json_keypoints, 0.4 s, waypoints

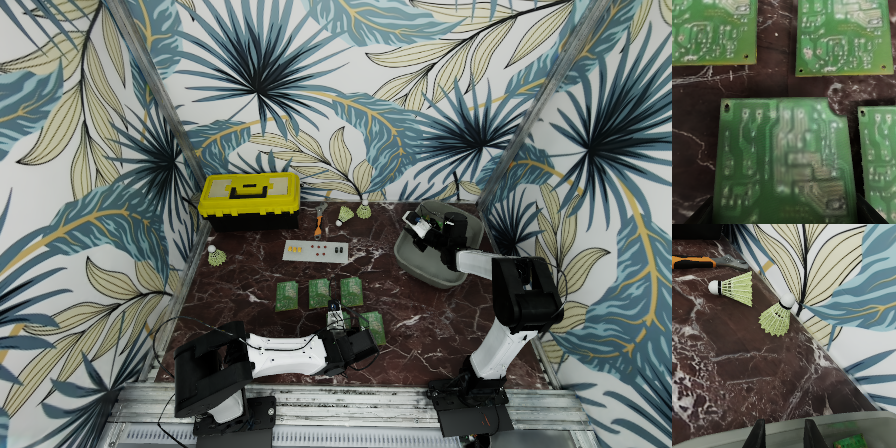R 484 -241 136, 79 47 -39, 60 -67 43, 23. L 170 24 47, 56 -12 -82, -1 -99 13, 72. Camera -93 67 887, 63 -6 -78, -9 -100 1
{"right": {"points": [388.8, -297.2, 182.2, 471.0, -226.7, 126.2, 497.2, -255.8, 144.8]}, "left": {"points": [102.7, 38.4, 145.4, 169.2, -21.5, 53.1, 170.4, 70.0, 40.8]}}

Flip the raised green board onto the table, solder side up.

{"right": {"points": [452.1, -338.8, 177.7, 533.3, -305.2, 92.9, 537.0, -349.5, 90.6]}, "left": {"points": [101.8, 44.0, 119.6, 178.4, 6.7, 30.3, 179.2, 63.8, 25.6]}}
